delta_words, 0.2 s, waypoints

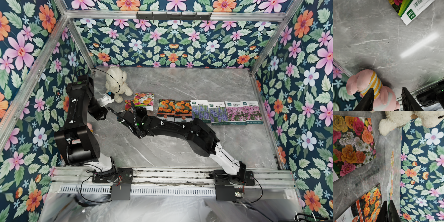R -133 819 483, -5 47 88, 5 -88 47, 3. L -331 782 415, 0 100 3, 79 2 -61, 39. Camera 948, 0 87 50, 100 0 0

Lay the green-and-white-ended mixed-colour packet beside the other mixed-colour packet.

R right 21 down 45 away 2 tipnear 1 cw 5 tipright 5 close 3 L right 2 down 3 near 2 tipnear 1 open 1
